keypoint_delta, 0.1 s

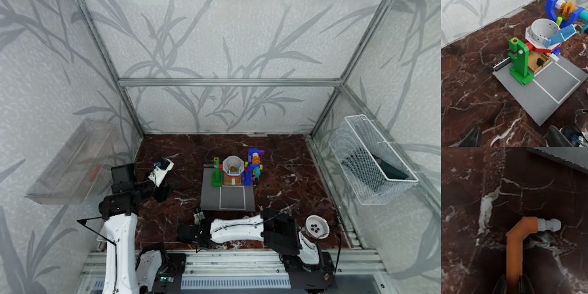R -74 876 224, -10 94 33, 95 -1 32, 12. L -185 615 348, 55 55 64, 75 1 -66, 55. Camera 894, 0 77 64, 100 0 0

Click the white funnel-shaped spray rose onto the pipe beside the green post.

R505476500518503500495502492 L506488504503507486498512494
